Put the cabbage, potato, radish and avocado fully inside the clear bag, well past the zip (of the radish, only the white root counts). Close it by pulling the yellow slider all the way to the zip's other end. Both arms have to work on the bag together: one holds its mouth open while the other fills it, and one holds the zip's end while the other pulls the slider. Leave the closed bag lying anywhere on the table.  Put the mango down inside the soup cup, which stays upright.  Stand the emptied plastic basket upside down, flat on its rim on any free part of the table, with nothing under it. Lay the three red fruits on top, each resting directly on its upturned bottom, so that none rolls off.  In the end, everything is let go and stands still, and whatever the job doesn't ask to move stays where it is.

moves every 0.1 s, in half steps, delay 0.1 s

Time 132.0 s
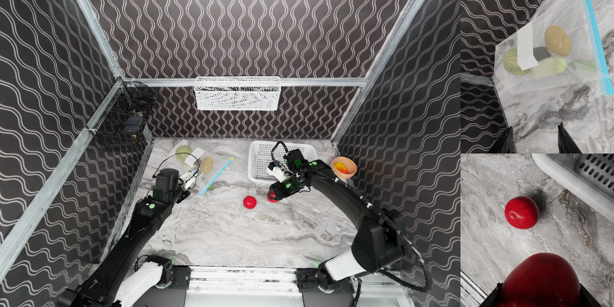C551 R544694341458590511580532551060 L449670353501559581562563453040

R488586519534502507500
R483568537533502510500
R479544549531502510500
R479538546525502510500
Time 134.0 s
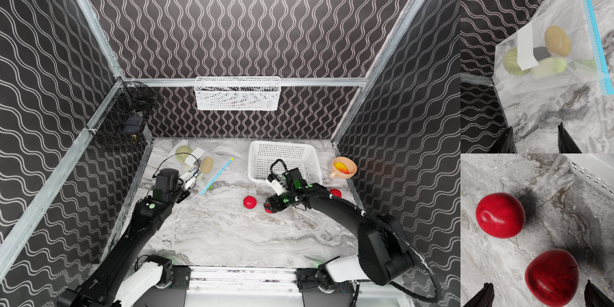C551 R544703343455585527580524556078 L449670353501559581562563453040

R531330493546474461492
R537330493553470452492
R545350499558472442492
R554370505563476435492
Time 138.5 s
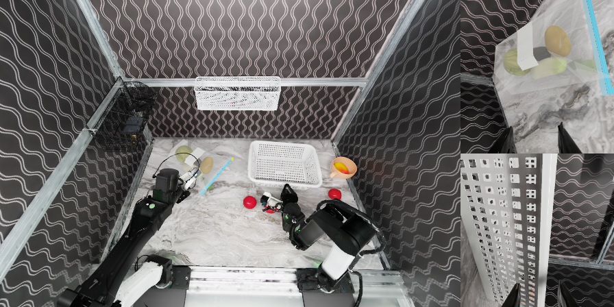C551 R564698361512516598498401516033 L449670353501559581562563453040

R494490535507494502500
R496492534506494503500
R495490524506496503500
R494492514504496502500
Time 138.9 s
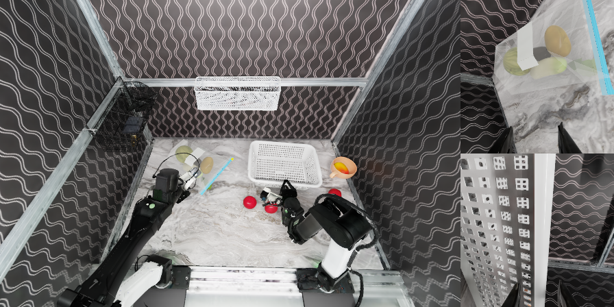C551 R564698367512515598499401515033 L449670353501559581562563453040

R493498507503496500468
R494500503503496500468
R496498504503496500487
R497498503501496499493
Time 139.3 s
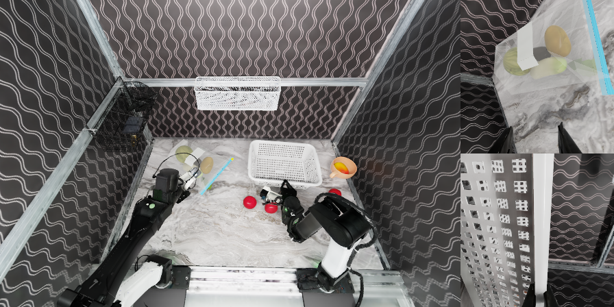C551 R564698367511514598500401514008 L449670353501559581562563453040

R497498503501496499492
R496498501501498499492
R496498501
R496498501
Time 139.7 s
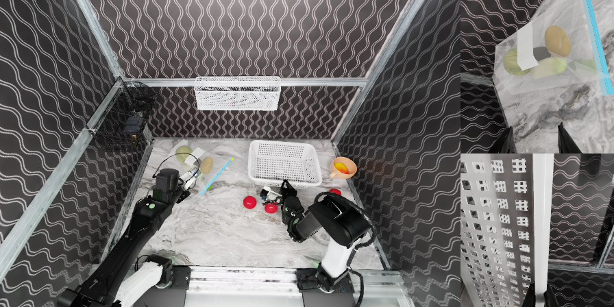C551 R564698367511514598500401514008 L449670353501559581562563453040

hold
hold
R499466499504498499492
R502436496508498500492
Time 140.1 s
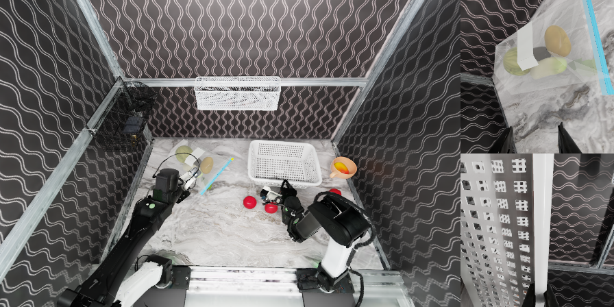C551 R564698367510514599499401514008 L449670353501559581562563453040

R503400492511496503492
R505376490517496506493
R508368488519498526493
R509370489518500543493
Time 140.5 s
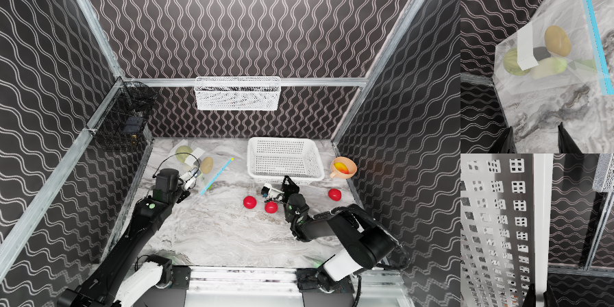C551 R563685366507509599498400510008 L449670353501559581562563453040

R510388493515500567493
R509404495514500584493
R509428495511498595493
R507440493509498602493
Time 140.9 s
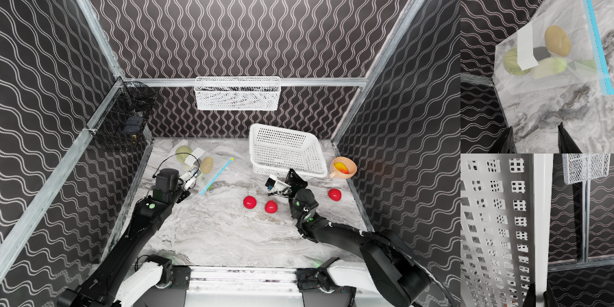C551 R564671365504505600522403504008 L449670353501559581562563453040

R507442493510500610493
R506434495516500615493
R506432497517502623493
R506432497518504627493
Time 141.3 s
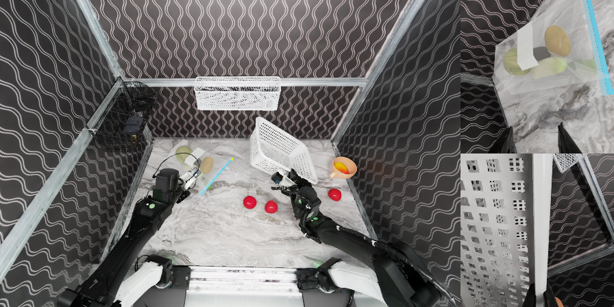C551 R564670364501510599564424507008 L449670353501559581562563453040

R507434499519504631493
R506434500521506633493
R506434500520506635493
R506432500520506635493
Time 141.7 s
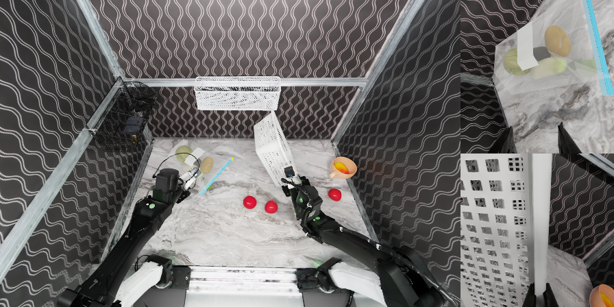C551 R563671363499511599594466505008 L449670353501559581562563453040

R506430500522506637493
R508428500522506637493
R508432500522508637493
R508438500520508635493
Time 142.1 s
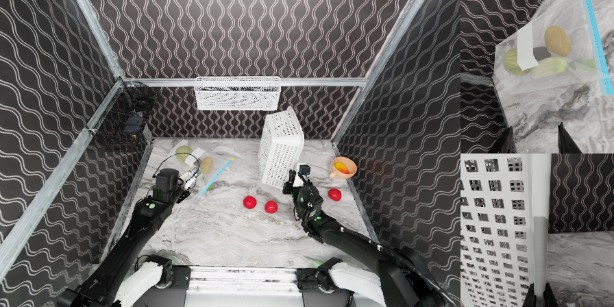C551 R563671364497511599598519501008 L449670353501559581562563453040

R508450500518508630493
R508460500517508625493
R511474501513510621493
R511488501510510618493
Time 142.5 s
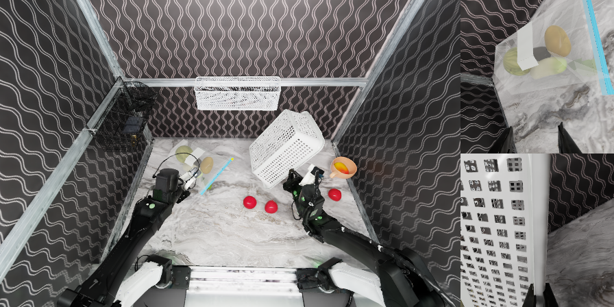C551 R562671364497511599576565495008 L449670353501559581562563453040

R513498502509510617493
R513502502507510615493
R511512506506510611493
R510520508505512604493
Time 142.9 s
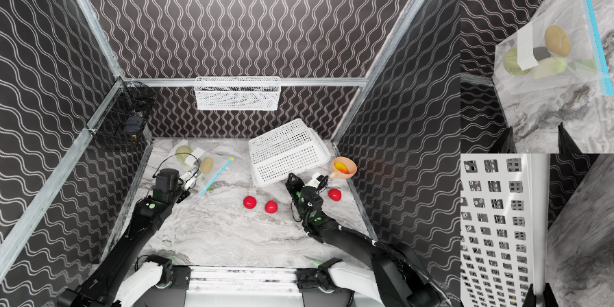C551 R563679364496517598543589486008 L449670353501559581562563453040

R506532513503510581493
R503540516501508558493
R502534523504508540493
R501526528507506529493
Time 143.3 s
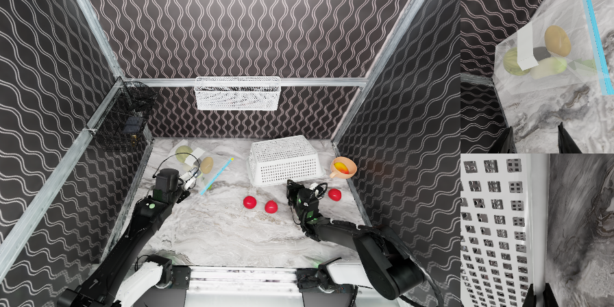C551 R564695365496529596514595472008 L449670353501559581562563453040

R501514534512506522493
R504516537511506515493
R504526534505506509493
R504538531501506504493
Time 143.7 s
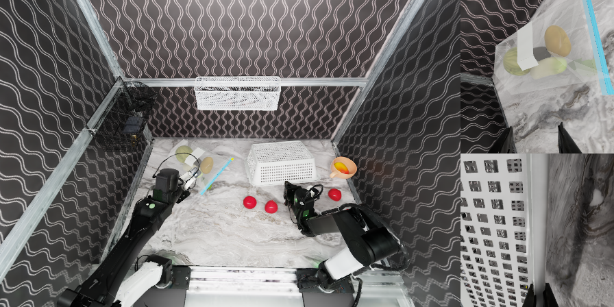C551 R564703370494529595504596471008 L449670353501559581562563453040

R508544520
R509550510496504501493
R511554501493504501493
R510554496493504501493
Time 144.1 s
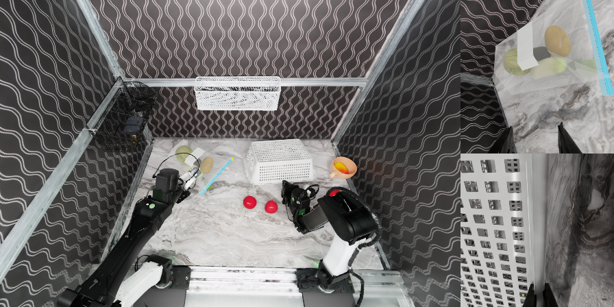C551 R563708373494528596504596472007 L449670353501559581562563453040

R509546492486504499540
R509530492482504501540
R509512492482504501528
R509500495483506502500
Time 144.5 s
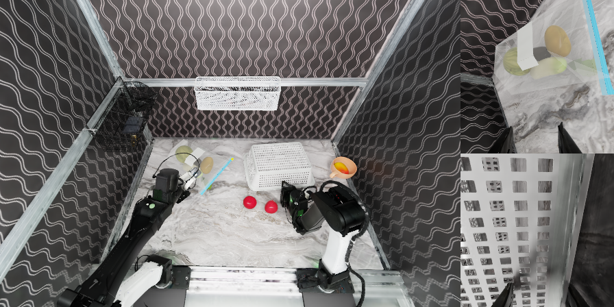C551 R564717371494537593506593463046 L449670353501559581562563453040

R508490500489506502500
R508492500493506504500
R511494479496506504500
R512490460497506503500
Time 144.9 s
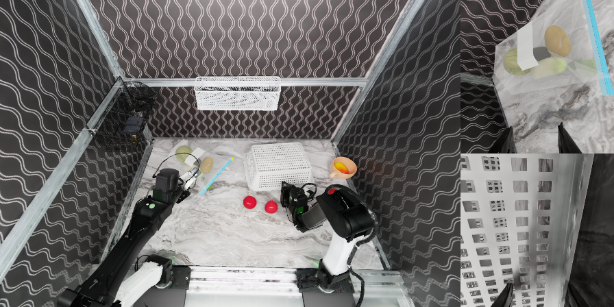C551 R564717371494541591506591459046 L449670353501559581562563453040

R513466445497506500500
R513448443492504497500
R509430441484496482538
R506432435472488469538
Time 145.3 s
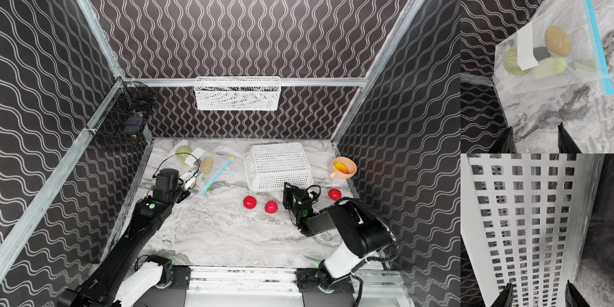C551 R564704366492537592506593463063 L449670353501559581562563453040

R501474429464474449521
R493514430461462433500
R486552429460452423500
R482558427466446420500
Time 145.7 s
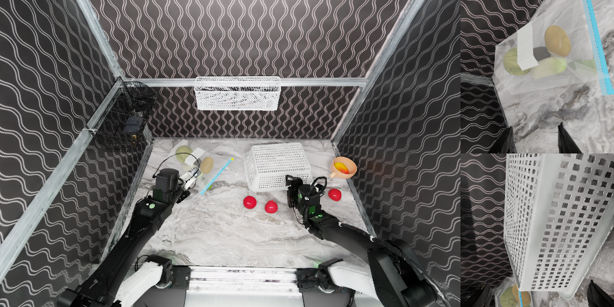C551 R562696359488546588533585459083 L449670353501559581562563453040

R479536435477440424500
R477514442486438429500
R477506448491434430500
R477506448492432432500
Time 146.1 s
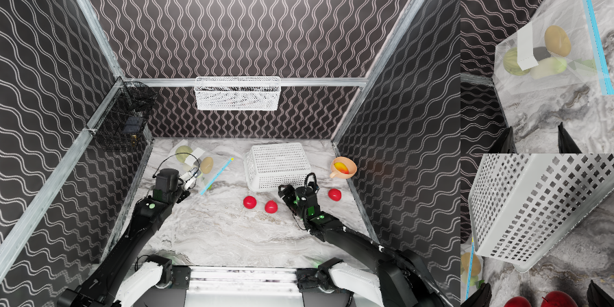C551 R558699351481558579570565470083 L449670353501559581562563453040

R479506447493432433500
R477506445495430435500
R477506442497428438500
R479506444497428438500
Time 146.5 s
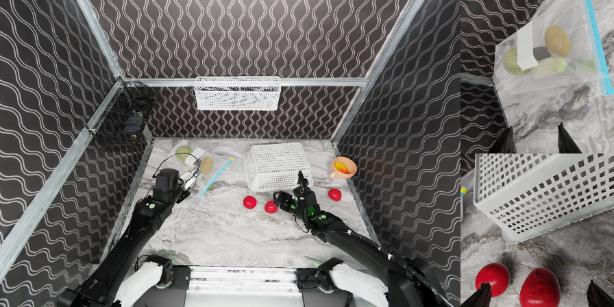C551 R554699345474564572590543494083 L449670353501559581562563453040

R479506444499428439500
R479502447500426441500
R481502447501430445500
R485502448502432449500
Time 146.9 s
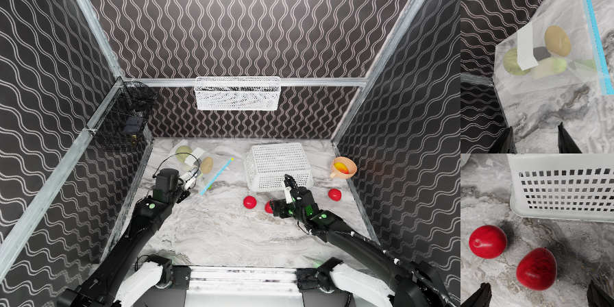C551 R549698339467571562593514533083 L449670353501559581562563453040

R494504457499454463500
R501506469497472476500
R507504478496488487500
R506504483496494493500
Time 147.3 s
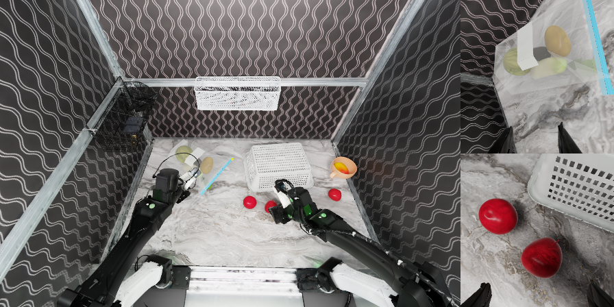C551 R548699335466575557586501550083 L449670353501559581562563453040

R506502486496498496500
R506500486
R506500489
R503498494
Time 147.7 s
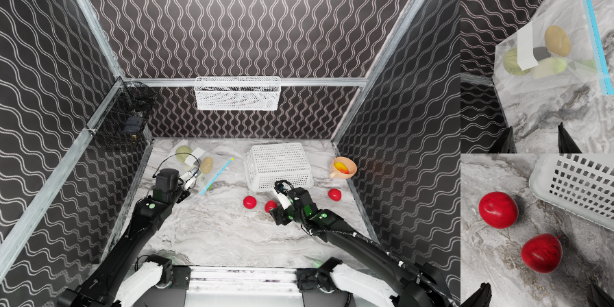C551 R549699334466576555585500552083 L449670353501559581562563453040

hold
hold
hold
hold
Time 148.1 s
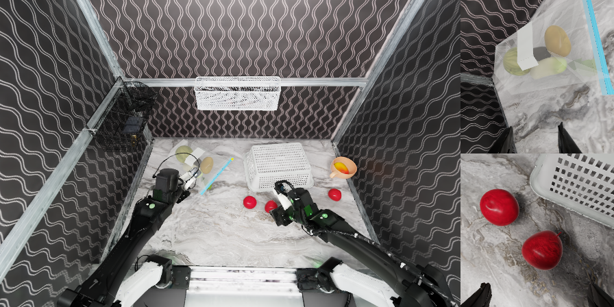C551 R549699333467577555585500553083 L449670353501559581562563453040

R500524508
R496548517
R493572525500504500500
R493590531
R488576538503504503500
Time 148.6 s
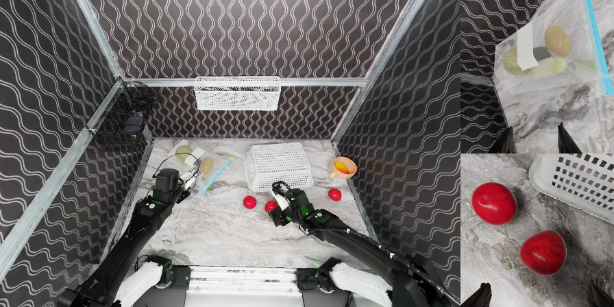C551 R548708335468580552585500553083 L449670353501559581562563453040

R482558546508504506500
R479544549512504508500
R481542547511504506500
R490530533508504506500
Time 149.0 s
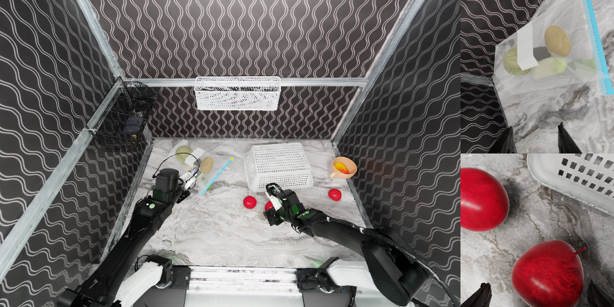C551 R545717339468579552585500553083 L449670353501559581562563453040

R496514522508504506500
R499500514508504506500
R505502509506504503500
R508506503503504503495
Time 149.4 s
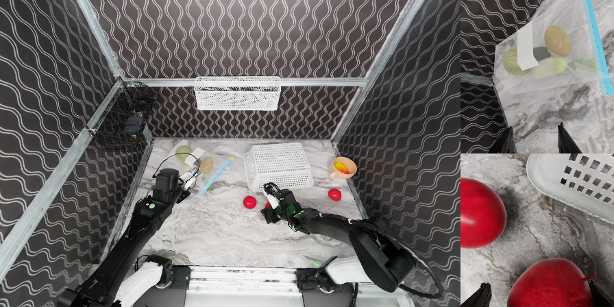C551 R543718343467577554585500553083 L449670353501559581562563453040

R508508500501504501495
R508510500500502500492
R506508497500502500492
R504506499500502500492
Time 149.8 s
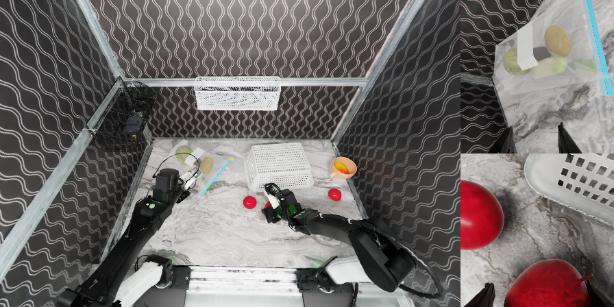C551 R544719343467576555586500552074 L449670353501559581562563453040

R503506497499500499492
R501504499499500499492
R500502500499500499492
R500500500500500500492
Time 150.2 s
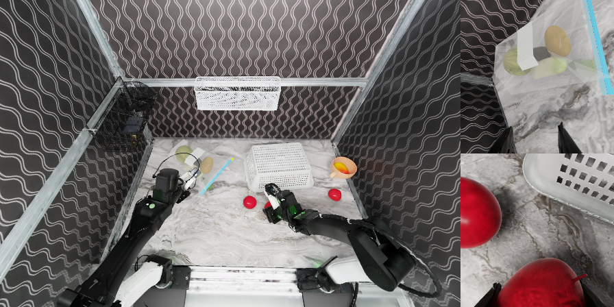C551 R544720343467577555586500552063 L449670353501559581562563453040

R500500500500500500492
R500498500500500500492
R500500500500500500492
R500500500500500500495
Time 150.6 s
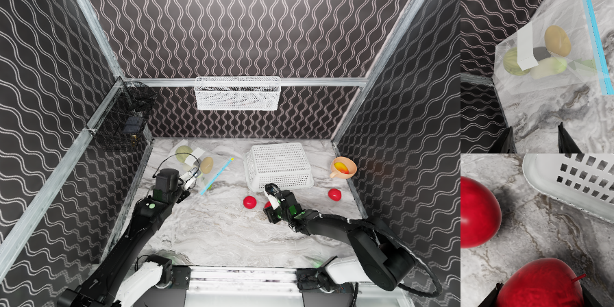C551 R544720343467577555586500552061 L449670353501559581562563453040

R500498500500500500506
hold
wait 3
R500466497
R503434494
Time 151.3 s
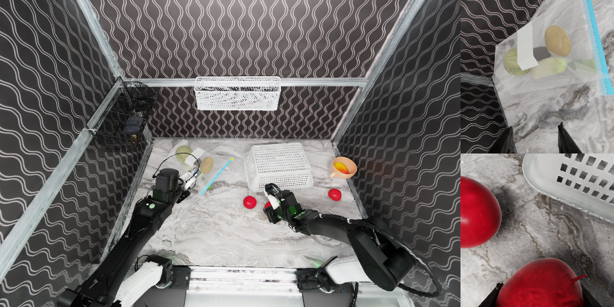C551 R544720343467577555586500552060 L449670353501559581562563453040

R506388495
R506358497
R530376533493500498500
R555410564486500494500
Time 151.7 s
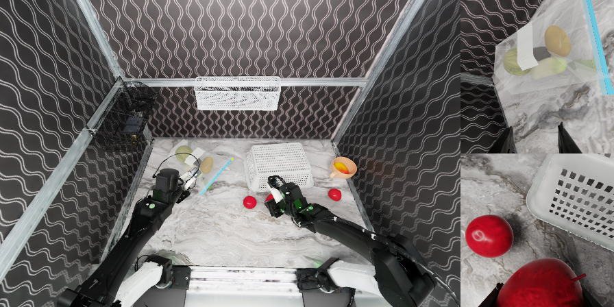C551 R544697347465572560586500550060 L449670353501559581562563453040

R576454596482496492500
R571476605482486492500
R563480613486480494500
R555470620490476495500
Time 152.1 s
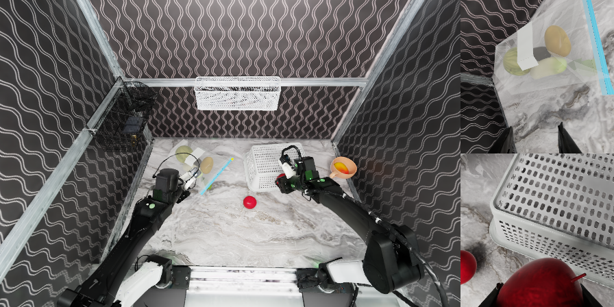C551 R559690368471577557590501544060 L449670353501559581562563453040

R552460626496476498500
R552458626497476500500
R554458622496476501500
R554458619496476501500
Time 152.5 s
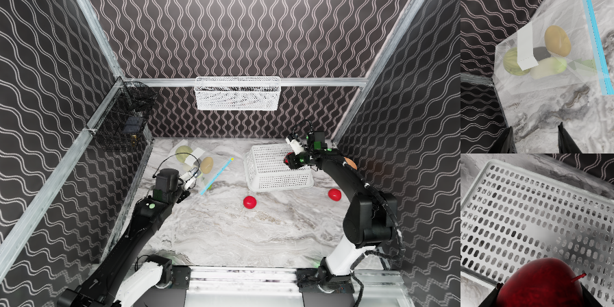C551 R570683390470576557588499547060 L449670353501559581562563453040

R540496588494478503500
R524536556493480504500
R501572510487484504500
R489578497490486504500
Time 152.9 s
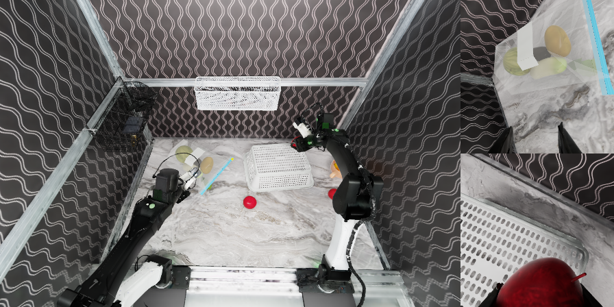C551 R581683409468576556586499551060 L449670353501559581562563453040

R481560491496488504500
R483546496500488503500
R484522503504490502500
R484506506506490503500
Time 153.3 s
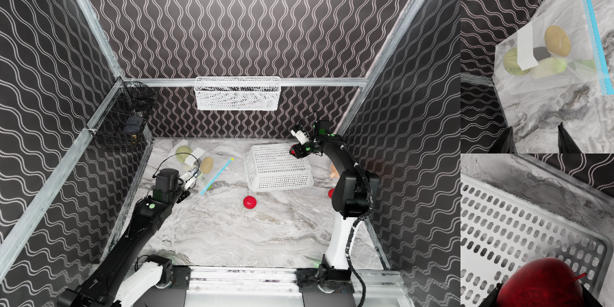C551 R580692407467579552585501552060 L449670353501559581562563453040

R484504503506492503500
R486508499503492503500
R486508496500492503520
R485502498500492503520
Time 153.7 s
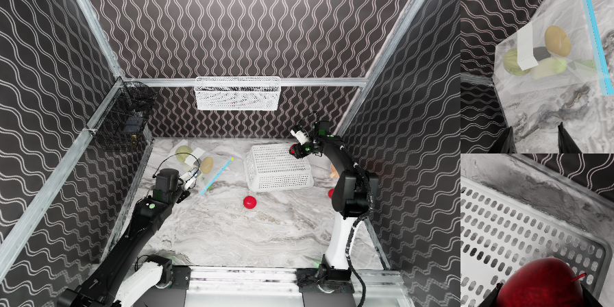C551 R580692408466578553585501553067 L449670353501559581562563453040

R486500499500492503513
R489502499
R492502500
R494504500
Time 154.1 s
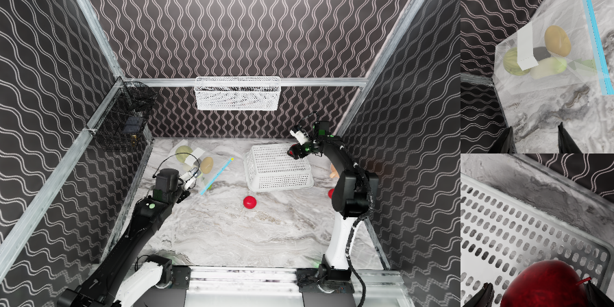C551 R579692408464577553583501555079 L449670353501559581562563453040

R499476496
R505448490
R506410486
R508388482
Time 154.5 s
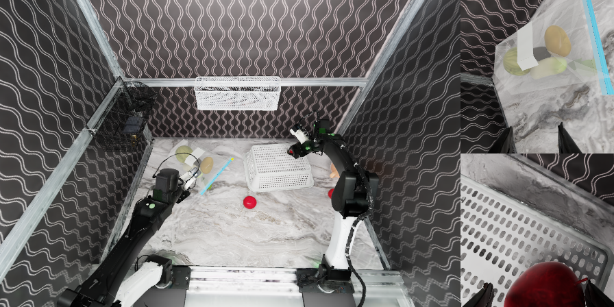C551 R579688408463576553583501556079 L449670353501559581562563453040

R473422438494502500505
R440470395489500499505
R409518355483498499500
R399504359
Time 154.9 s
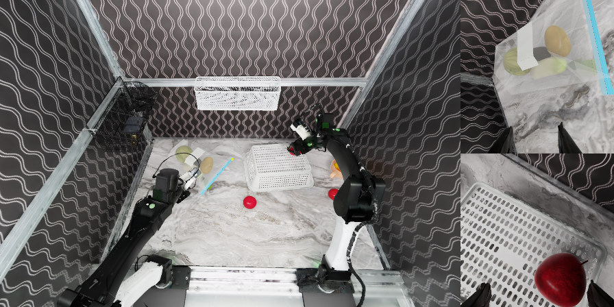C551 R573680399461578549581503559084 L449670353501559581562563453040

R407484377509502498500
R416480390514506498500
R419490396514508498500
R419506398511508498500
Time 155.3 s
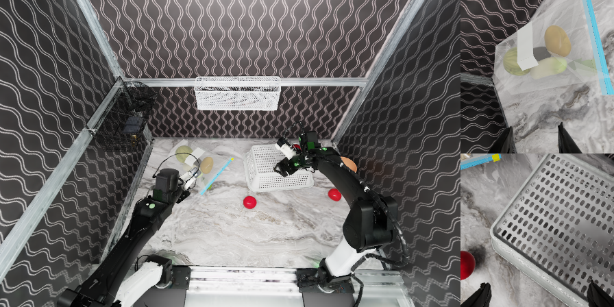C551 R552683372458580543576504565084 L449670353501559581562563453040

R421526399510510499500
R424536401511512501500
R429548410511512501500
R432552419514514504500
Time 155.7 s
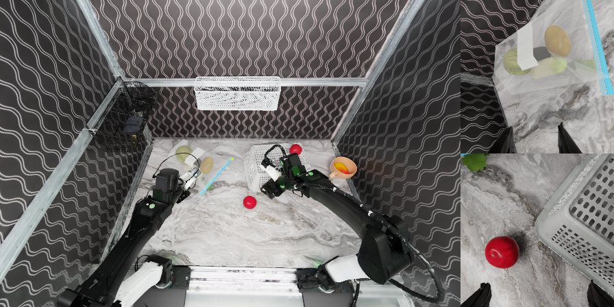C551 R537690353457581541572503569084 L449670353501559581562563453040

R446544444515516505500
R458536460515518508500
R480506496517520509500
R495486515517520509500
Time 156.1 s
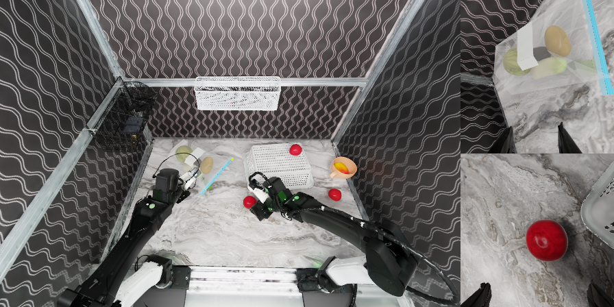C551 R526703337457581539570503572084 L449670353501559581562563453040

R506474527515518508500
R509476522513516505500
R511480515510512505500
R509482513508512503500
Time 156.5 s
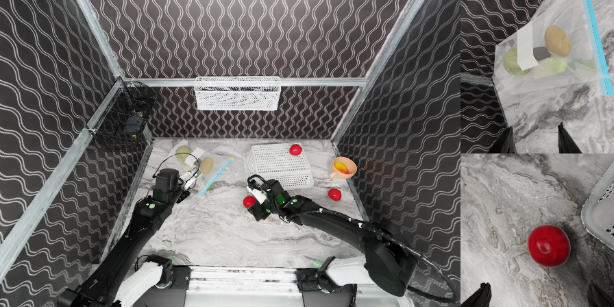C551 R526701339457579544573502569084 L449670353501559581562563453040

R508486509508508503500
R507494507504506502500
R504502502
hold
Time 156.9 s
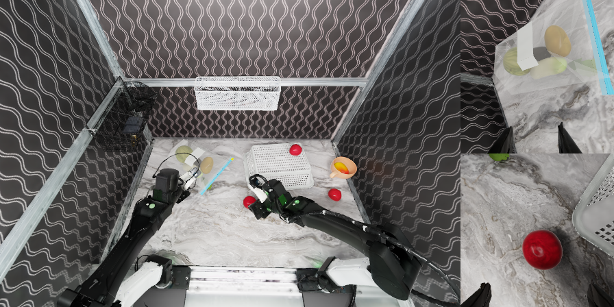C551 R526699340457577548575500566084 L449670353501559581562563453040

hold
hold
hold
R497526506
R492548512
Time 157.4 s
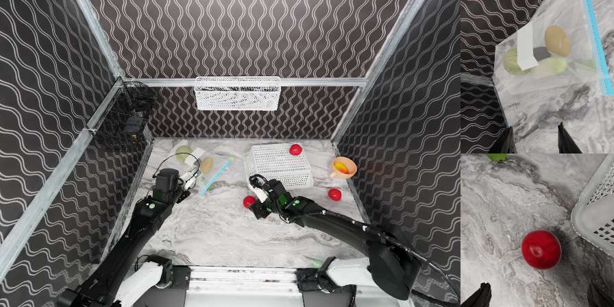C551 R526699341457576548575500566084 L449670353501559581562563453040

R488574522
R480586529
R474572534501500501500
R471554540
